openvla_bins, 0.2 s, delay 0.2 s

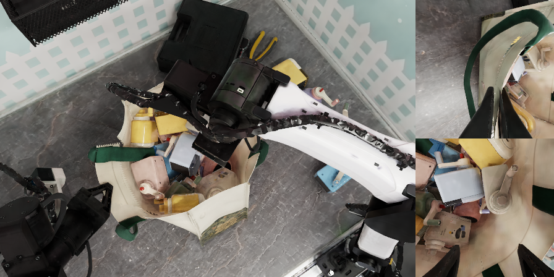R 28 -7 646, -2 15 99, 52 -84 14, 68. L -193 99 638, 27 -48 84, 60 -59 -53, 5. Camera 820, 0 -35 -94

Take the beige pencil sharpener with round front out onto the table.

126 127 133 128 130 125 181 128 128 128 128 128 128 0
